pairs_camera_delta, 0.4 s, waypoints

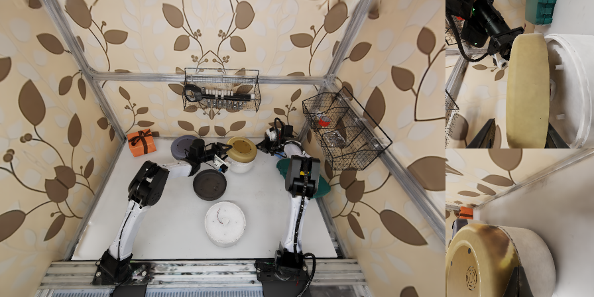R 192 -11 1033, -70 0 71, 63 47 62, 0. L 32 10 956, 90 -21 38, -14 69 71, 48. Camera 863, 2 -66 -75

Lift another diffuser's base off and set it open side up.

R: position x=-5 y=+5 z=-2 rotation rx=-0.9 ry=-1.0 rz=+0.0 | L: position x=+3 y=+4 z=+9 rotation rx=-1.2 ry=-0.2 rz=+0.0 grip=-1
